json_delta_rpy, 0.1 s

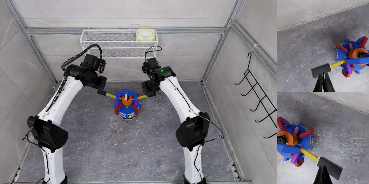R 457 -123 231, 45 12 -88, 33 -94 4, 0. L 477 142 259, 54 -12 -83, -31 -95 -6, 0. Camera -120 -51 885, 65 -1 -76, -2 -100 0

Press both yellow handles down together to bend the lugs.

{"right": {"position": {"x": -0.4, "y": -0.2, "z": -0.2}}, "left": {"position": {"x": -0.2, "y": 0.0, "z": 0.7}}}
